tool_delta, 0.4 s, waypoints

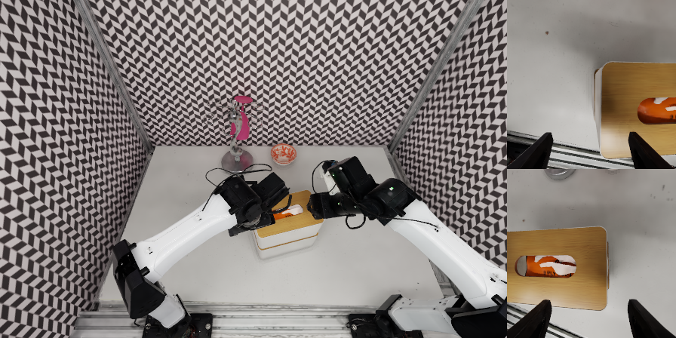R 189 636 385, -28 85 45, 95 18 25, 75. L -20 665 353, -2 93 36, 96 -8 26, 75. Camera 890, -1 77 63, 100 1 0

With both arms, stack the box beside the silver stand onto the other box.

R490508495498499500501 L498496484495501498499
